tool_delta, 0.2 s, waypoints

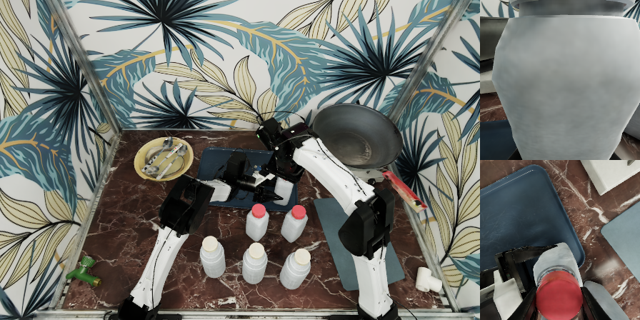R 154 714 496, 18 94 28, 87 -1 -50, 40. L 149 827 504, 97 9 -22, -22 -1 -98, 48. Camera 884, 1 79 61, 100 -1 0

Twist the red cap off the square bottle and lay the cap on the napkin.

R501498498511500471460 L500500500500500500456
